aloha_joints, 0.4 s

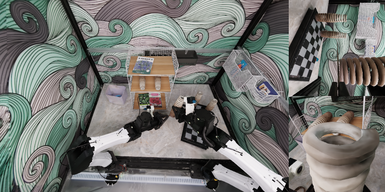R joints 41 57 52 -10 10 14, 284 -88 318, 82 51 -26, 47 -86 -19, 47. L joints -50 74 42 18 6 -90, 253 -34 242, 53 -82 -23, 14 -19 97, 3. Camera -101 60 897, 61 7 -79, 8 -100 -2
[-0.878, 1.300, 0.739, 0.316, 0.109, -1.563, 0.03, 0.724, 1.000, 0.900, -0.177, 0.170, 0.252, 0.51]

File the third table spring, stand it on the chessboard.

[-0.886, 1.288, 0.729, 0.339, 0.093, -1.571, 0.00, 0.724, 1.000, 0.900, -0.165, 0.161, 0.250, 0.24]
